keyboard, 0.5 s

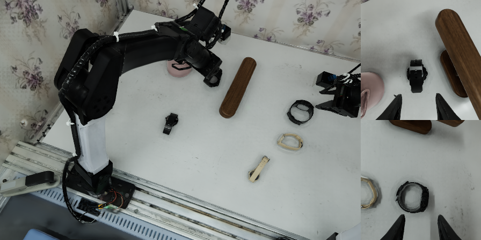R 409 597 411, -41 81 42, 34 -29 90, 44. L 92 600 541, 42 82 38, 68 0 -74, 46. Camera 714, -1 87 50, 100 1 0

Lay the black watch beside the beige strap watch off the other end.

L> d7 f26 w13 x1
